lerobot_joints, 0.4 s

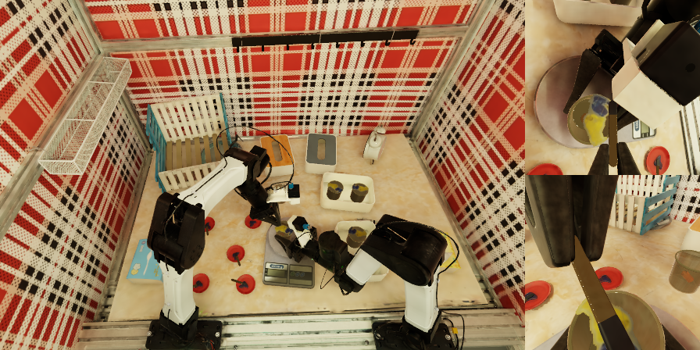R joints 50 113 26 74 -1 0, 281 26 73, 63 74 -22, 76 -65 0, 52. L joints -27 111 94 -75 36 64, 278 51 150, -28 -53 -80, -95 8 29, 5. Camera -128 67 885, 62 3 -79, 1 -100 -3
{"right_j1.pos": 49.7, "right_j2.pos": 113.1, "right_j3.pos": 26.2, "right_j4.pos": 73.7, "right_j5.pos": -0.6, "right_j6.pos": -0.3, "right_grip.pos": 60, "left_j1.pos": -27.0, "left_j2.pos": 111.0, "left_j3.pos": 93.9, "left_j4.pos": -74.7, "left_j5.pos": 36.1, "left_j6.pos": 63.9, "left_grip.pos": 6}

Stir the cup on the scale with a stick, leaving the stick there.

{"right_j1.pos": 49.7, "right_j2.pos": 113.1, "right_j3.pos": 26.2, "right_j4.pos": 73.7, "right_j5.pos": -0.6, "right_j6.pos": -0.3, "right_grip.pos": 55, "left_j1.pos": -26.4, "left_j2.pos": 111.1, "left_j3.pos": 94.4, "left_j4.pos": -74.2, "left_j5.pos": 36.2, "left_j6.pos": 63.4, "left_grip.pos": 0}
